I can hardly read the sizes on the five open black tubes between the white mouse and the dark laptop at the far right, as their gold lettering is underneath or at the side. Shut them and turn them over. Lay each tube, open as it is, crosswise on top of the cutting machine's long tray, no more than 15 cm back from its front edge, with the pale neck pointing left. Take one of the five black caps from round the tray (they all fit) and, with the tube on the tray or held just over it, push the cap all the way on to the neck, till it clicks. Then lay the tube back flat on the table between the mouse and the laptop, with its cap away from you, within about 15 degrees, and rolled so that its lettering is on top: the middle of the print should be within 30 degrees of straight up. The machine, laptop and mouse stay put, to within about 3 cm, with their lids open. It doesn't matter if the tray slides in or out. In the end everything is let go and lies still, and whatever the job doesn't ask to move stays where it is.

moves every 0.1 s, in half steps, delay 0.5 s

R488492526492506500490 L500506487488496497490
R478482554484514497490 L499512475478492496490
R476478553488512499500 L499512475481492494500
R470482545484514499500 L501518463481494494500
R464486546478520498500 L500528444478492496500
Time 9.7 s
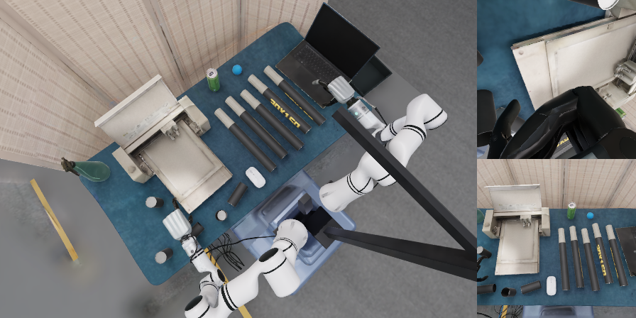C578 R591761380432573501447449568097e654693330 L441769255508581559446454571094e472697180

R461480541482516499500 L500528444481492494500
R462490524482516499500 L500530444483492495500
R459494517482520497500 L499532439480494496500
R453492511482518499500 L499534439481494494500
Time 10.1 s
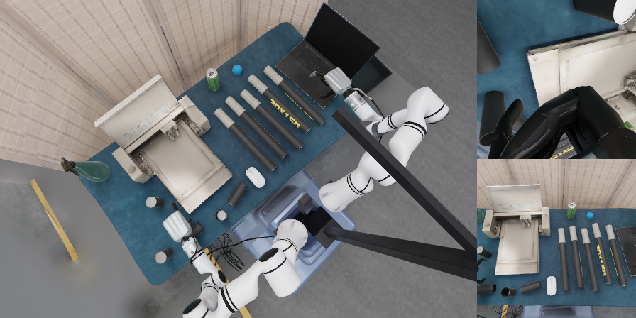C578 R585758390433574500454459579091e650686333 L441772248508588547442466574087e472692179

R454498501480520498500 L499534439481492494500
R449502489480522498500 L498538437478490496500
R453502484481518501500 L499536446480492496500
R451508475482520499500 L501534461481492494500
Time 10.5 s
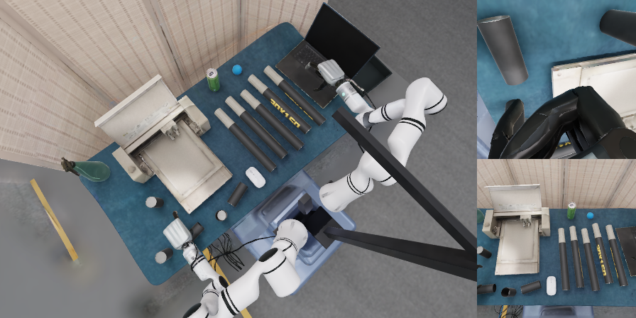C578 R577756396435576499464470589091e642679338 L441779236509593535437478574087e473689177

R448514464482524497500 L501536467477492493500
R447512461484518499500 L502530480481494494500
R458514460485518500500 L502514492490496497500
R459516455486522498500
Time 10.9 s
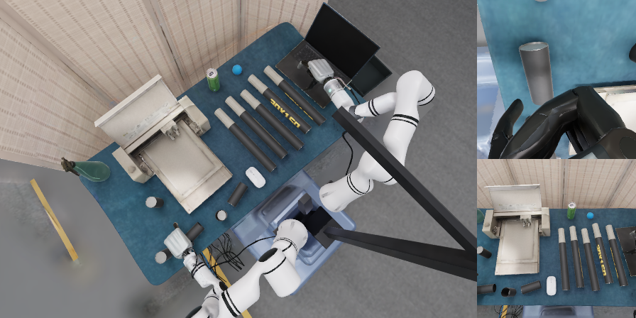C578 R568756394436577498477483596091e630677343 L440786225510597522432490573087e473688177

R452518444484520497500
R470510468490512497500
R474512467490512497500
R472516454488518497500
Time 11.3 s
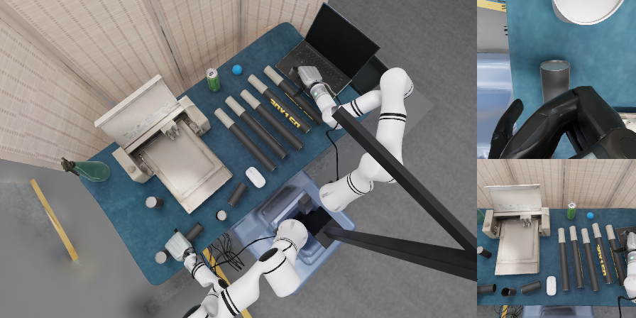C578 R560759388437577499490493599091e619679346 L440791221512599512429500571087e472687178

R456520437486518498500
R474514461492512500500
R475514459492512500500
R475518451490518497500
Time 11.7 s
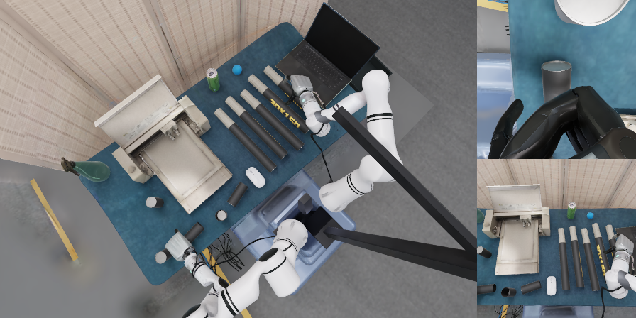C578 R553762380438579500502502600091e605684347 L440791221512599512429500570087e472687178

R461522434488518499500
R477516458492512498500
R480516456492512498500
R478520448492518500500
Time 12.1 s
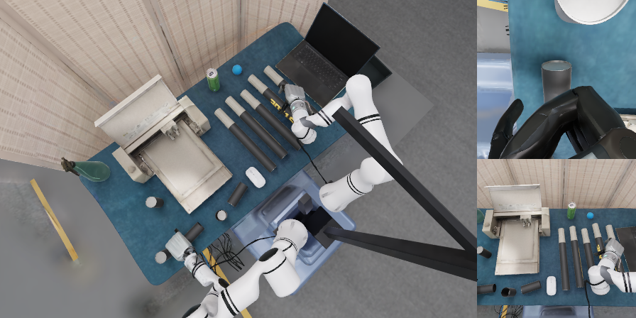C578 R546766368439579500514510598091e591690345 L441791221512599512429500570087e472687178

R470524433488518499500e436506462
R481516457492512498500e455488474
R481516457492510498500
R482522447490516499500
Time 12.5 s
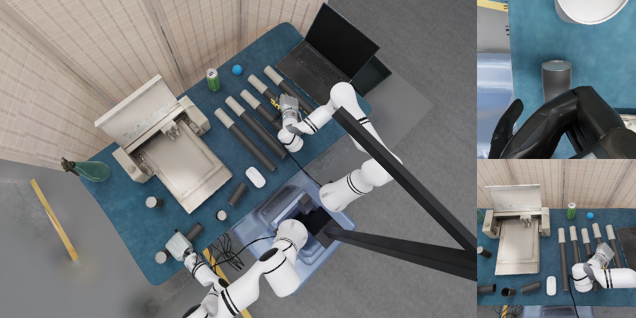C578 R541769360440580502523515596091e582694341 L441791221512599512429500570087e472687178

R476526432490518499500
R484516456494512498500e464498468
R486518454492514500500e466494467
R486522448492518500500
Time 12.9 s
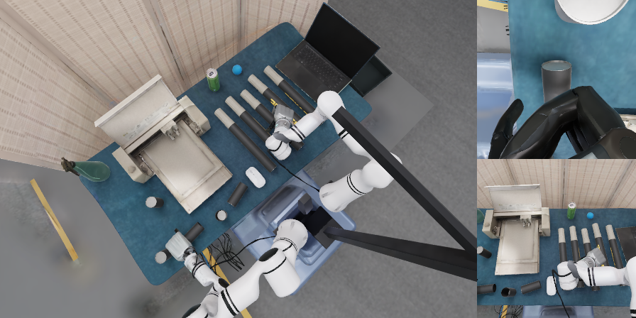C578 R536773350440580503534521592090e572696335 L441791221512599512429500570087e472687178

R483528430488520499500
R487518452492514500500
R491518453492516500500
R493522448491520502500e477504464
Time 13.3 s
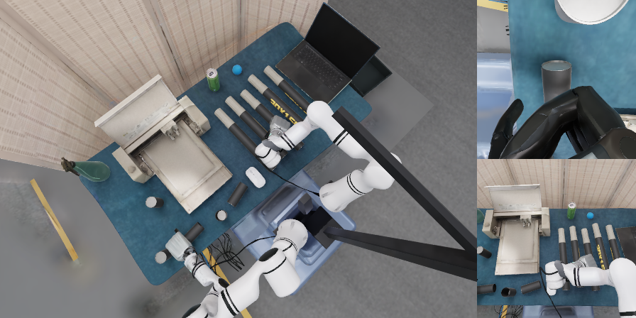C578 R532778337441580506545527585090e563699327 L441791221512599512429500570087e472687178

R492524441489518501500e477500464
R494518458492514500500
R497516468494514500500
R500514471496512501500
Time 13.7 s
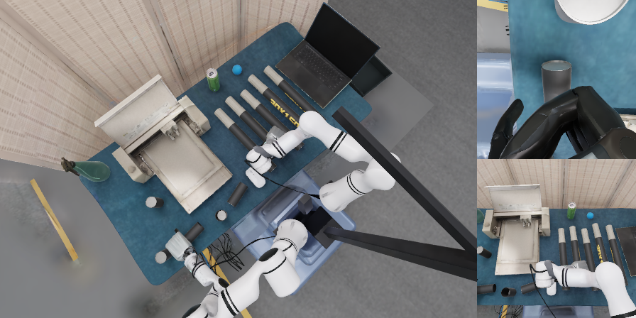C578 R530782329441581508554532578090e559700320 L441791221512599512429500570087e472687178

R502512473496510501500
R501508477496508501500
R501506484496508501500e495490494
R501506484496506501500e495488494
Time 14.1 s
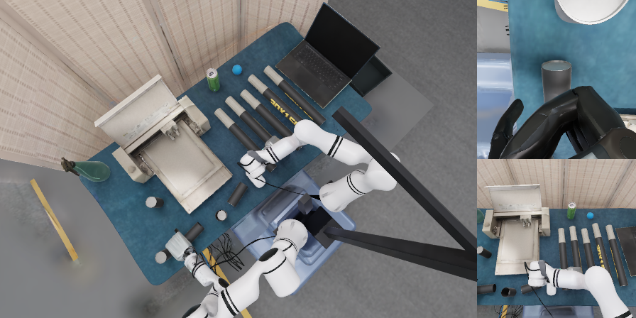C578 R529786319442581511564537568090e555702315 L441791221512599512429500570087e472687178

R500506487498506501500
R500506487498506501500
R501506488498506501500
R500502492
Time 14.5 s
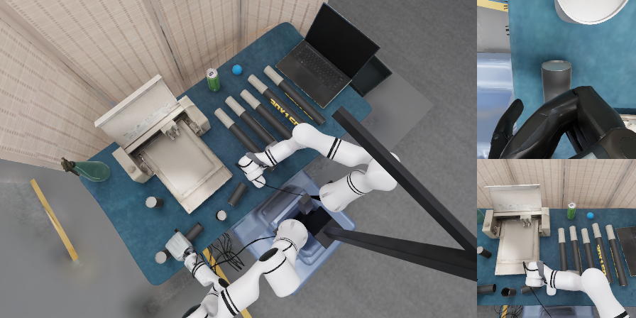C578 R529788315442581511567539563090e554703313 L441791221512599512429500570087e472687178

R499502496
hold
hold
hold
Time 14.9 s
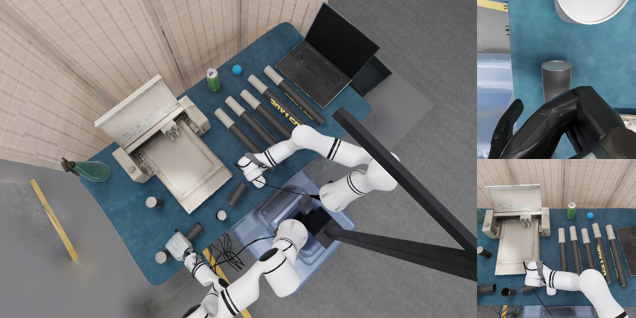C578 R529789313442580513569540560090e554702312 L441791221512599512429500570087e472687178

hold
R501506498 L499506502
R501512498 L499512502
R501510498 L500510500
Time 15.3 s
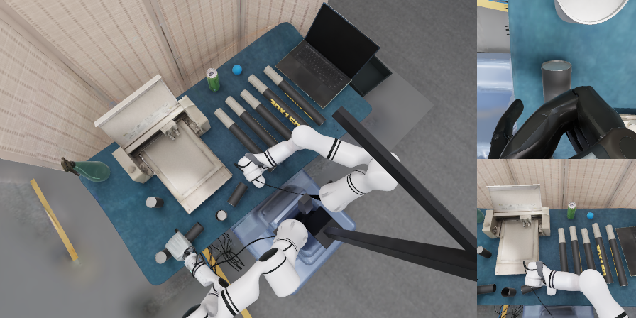C578 R529790312442580513570541559090e554703312 L441791221512599512429500570087e472688178

R499510502 L500510500
R499514504 L500514500
R499512504 L500512500
R501510502 L500510500
R501512502 L500512500
R501512502e496496493 L501510498
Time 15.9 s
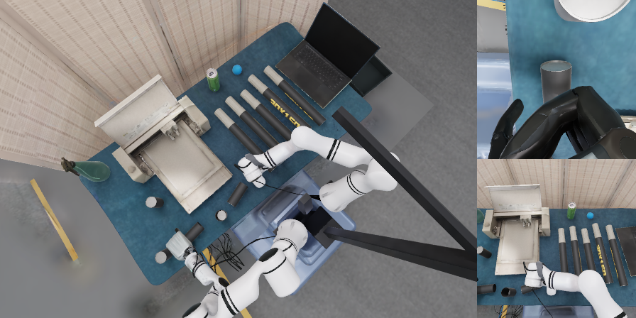C578 R529792311442581513570541559090e554704311 L441793222512599512429500571087e472690178

R501512504e496496493 L499510498
R499512504 L499512498
R499510502 L500512500
R500510500 L500512500
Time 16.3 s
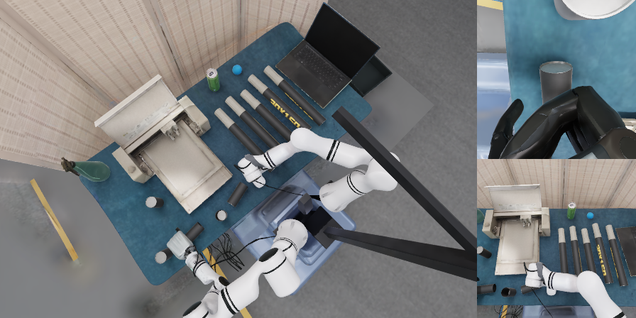C578 R529794311442581512570541559090e553705310 L441795222512598512429500571087e472692178

R499512502 L501514498
R499512504 L501512498
R499512504 L501510498
R499512504 L499512498
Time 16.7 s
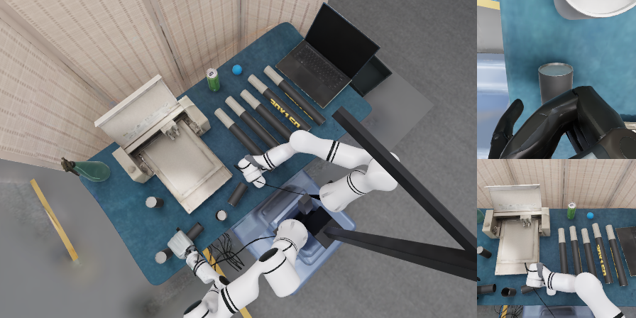C578 R529796311442581513570541559090e553705309 L441797222512599512429500571087e472694178

R499512502 L499512498
R501512502 L501506498
R501514504
R499512504e495498490
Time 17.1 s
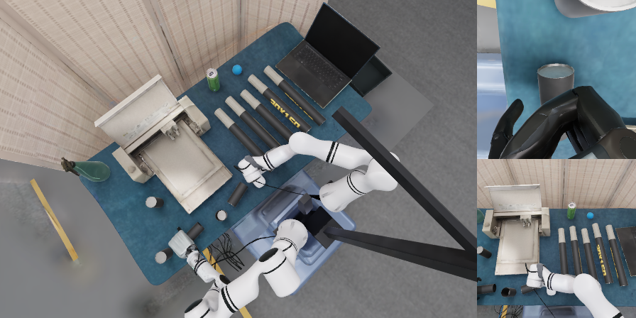C578 R529799311442581513570541559090e553707308 L441800222512599512429500571087e472697179

R499510504e495496490
R500508500
R501508502
R502510501
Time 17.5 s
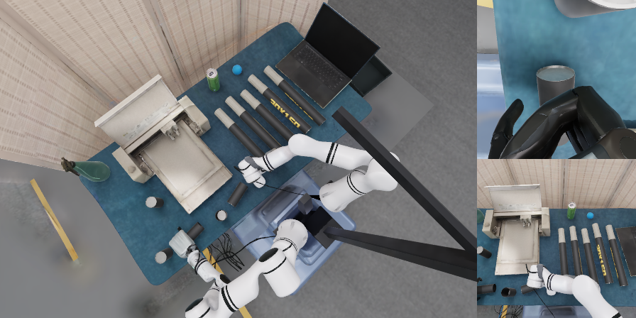C578 R529801311442581512570541559090e553708307 L441801222512599512429500571087e472698179

R501510502
R499510502
R499510504
R500500500
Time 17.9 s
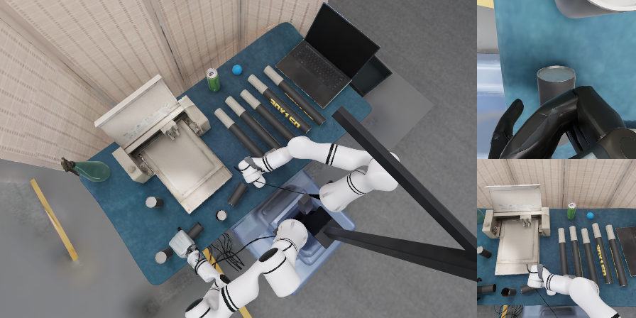C578 R529803311442580513570541559090e553708306 L441801222512599512429500571087e472698179

R500500500500500500500
hold
hold
hold
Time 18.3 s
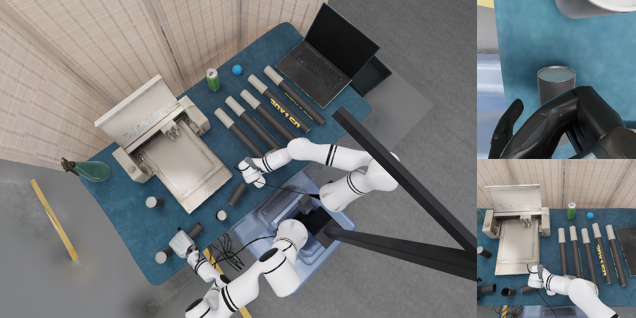C578 R530805312443581513570540559090e553709305 L441801222512599512429500570087e472698179

hold
R499498502500500500480 L500512500
R501498504499498502480 L498526499
R502502507499498502483 L500530500
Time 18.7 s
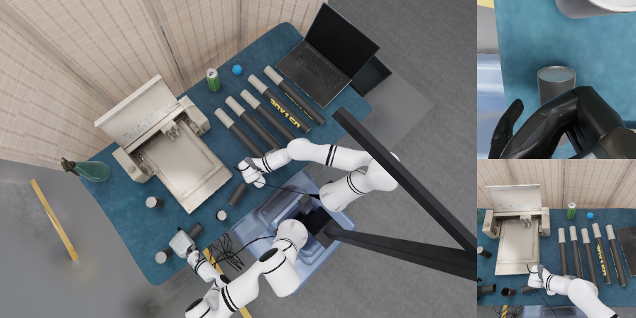C578 R530805312443581513570540559090e553709305 L441801222512599512429500570087e472698179

R503508511500500500492 L504530501
R500512508500500500495 L504518501501500498460
R501512504 L502506501501500498460
R501506502502500499467 L500500500500500500465
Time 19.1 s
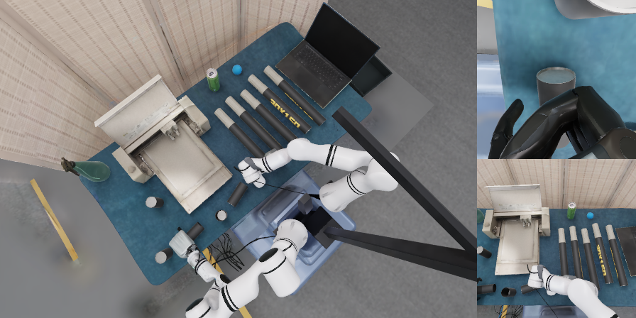C578 R529805311442581512570541559069e553709305 L441803222512599512429500570087e473700179

R500504500500500500467 L500500500500500500481
R498502499500500500481 L500500500500500500482
R498502499500500500481 L500500500500500500482
R500502500500500500481
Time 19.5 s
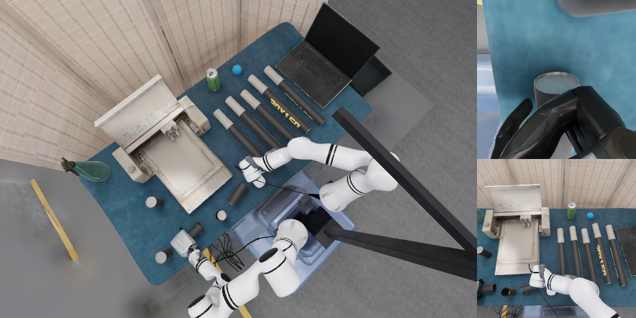C578 R530806313442581512570541559054e553710306 L441807222512598512429500570047e473703179

hold
hold
R498490499503500503490 L500490500
R500478500507500506490e495470515 L500480500
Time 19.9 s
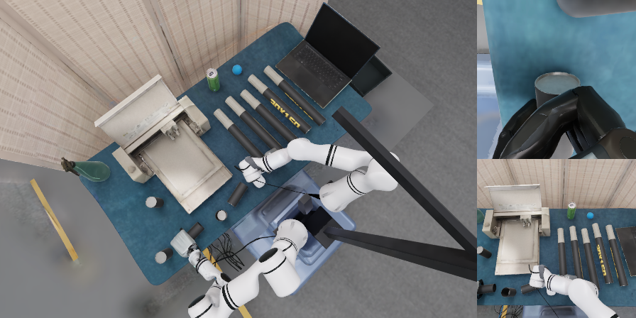C578 R530806313443581513570540559047e553710305 L441807222512598512429500570047e473703179

R501454502505500506490e495454524 L498466499
R501436504505500504490 L498458499
R500426506 L498450501
R501426502 L498446501
R499452504 L498464501
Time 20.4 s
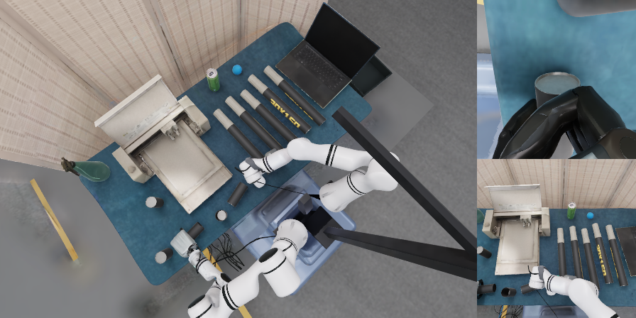C578 R530805312441579514569541560047e553708307 L442805222513598512429500570047e473701179

R499484502 L498488501
hold
hold
hold
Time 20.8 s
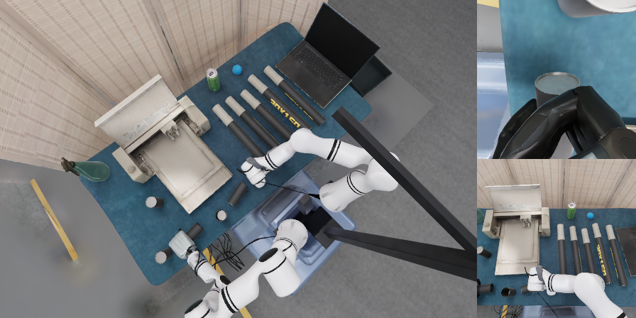C578 R530791313439578516568541561047e553699311 L442796222513598513429500570047e472695178

R506468508500498500490 L480478503500502500490
R509440513500496500490 L461456505500504500490
R508440517499486502490 L439456509
R505456512497474503490 L432472511498504501490
R502468509495476503490 L439482509
R497468512497476503490 L436494510499504502490
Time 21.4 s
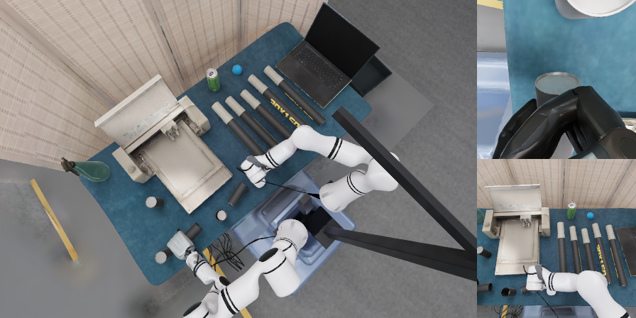C578 R530786313439578515567541562047e554693314 L439792222513598513429500571047e472688179

R495466509497472503490 L434506512499504502490
R495470511497476503490 L438508511
R489472507494476505490 L443520516500504500490
R488472507494472505490 L442534518
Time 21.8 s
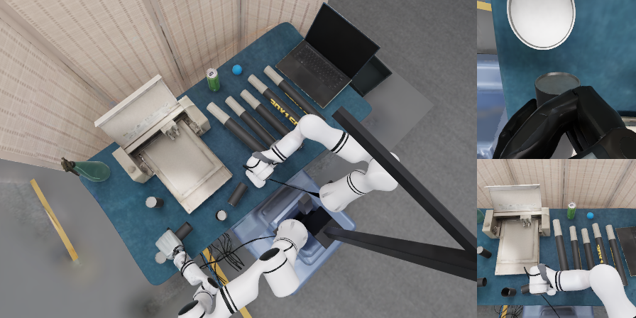C578 R531778315437577505558543569047e557686319 L428787224513598512430501572047e470683183

R487478509496476505490 L452532515498504501490
R481482507497474503490e519494520 L474536524499506502490
R474482503495466503490 L486546533
R466488502493464504490 L497534524
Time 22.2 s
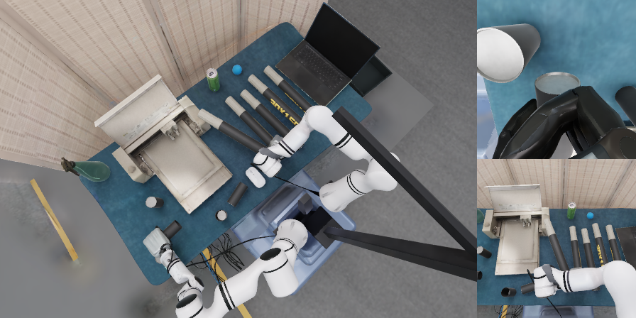C578 R531772316436576490543547577047e560681323 L416789226513598512431500573047e468686186

R462498501493464504490 L501512511
R454510499493464504490
R449518497493464504490
R448530493493464502490
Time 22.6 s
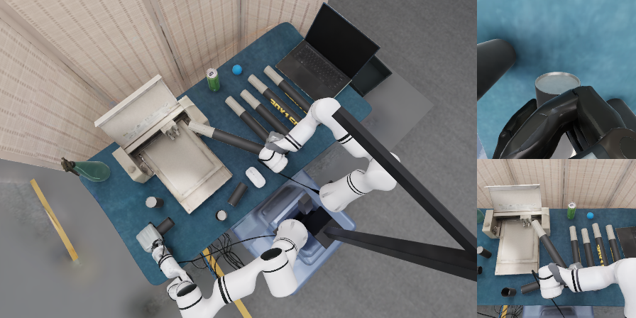C578 R527767316439575473524550583047e564678327 L409797230513599511434500575047e466693190

R447538490494464500490
R445546490492466500490
R447548490492468500490
R464534494496480501490
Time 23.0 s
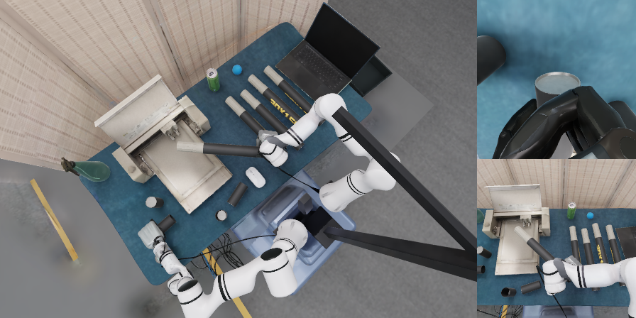C578 R519769315449571452500555583047e566680329 L409798232513598511434500575047e466697191

R466536494496480501490
R461548492496468499490
R467536492496478501490
R473532492496480499490
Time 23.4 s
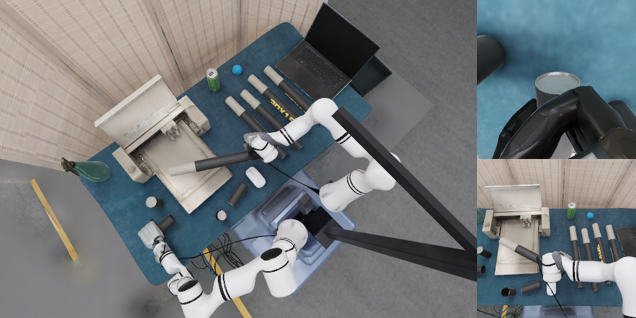C578 R508778313465569436478560577048e563686327 L409798232513598512434500575047e466697191

R475536495497476497490
R474536488494480500490
R481530492494480498490
R487524496496480499490
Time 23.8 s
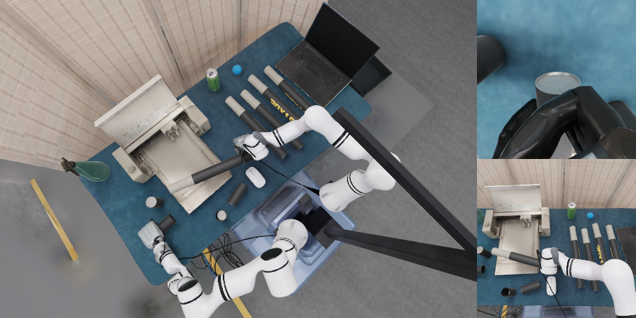C578 R502786311477567429466563570048e560693324 L409798232513598512434500575047e466697191

R487520494496482499490
R491516495496486499490
R493508496498494501490
R497508497500498500490
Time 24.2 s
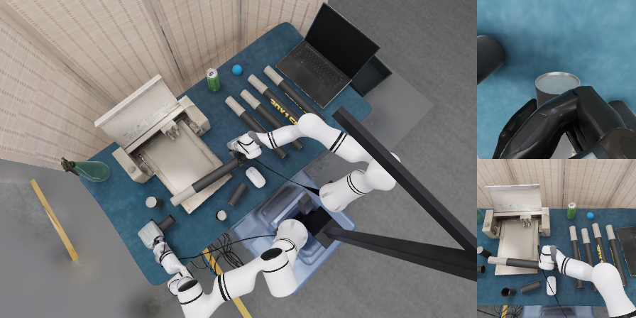C578 R498792310492565425456565562048e558699320 L409798232513598512434500575047e466697191

R498514499
R500512500501500496490
R498508499
R498506499
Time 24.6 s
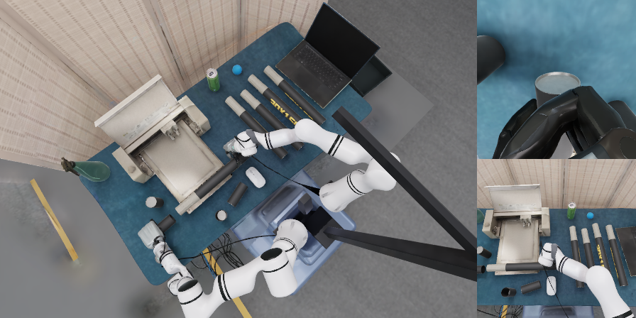C578 R496796309500564423450567556048e556702317 L409798232513598512434500575047e466697191

R500504500500500500529
R500502500502500501529
R499500502502500501518
R499500504501500498506
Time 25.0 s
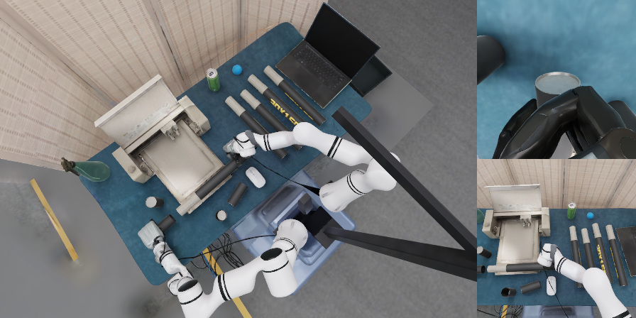C578 R496798310501565424451567556048e556704315 L409798232513598512434500575047e466697191

R499498504
hold
hold
hold
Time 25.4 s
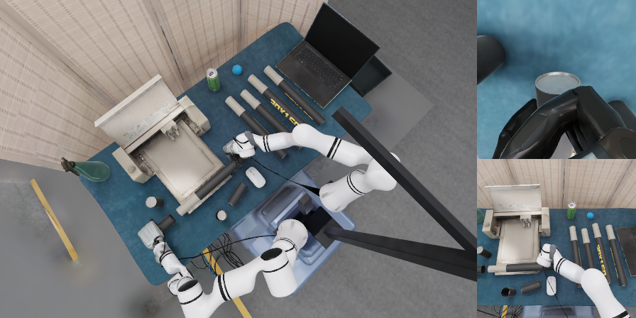C578 R496798309501565424451567556064e555704314 L409798232513598512434500575047e466697191

hold
hold
hold
hold
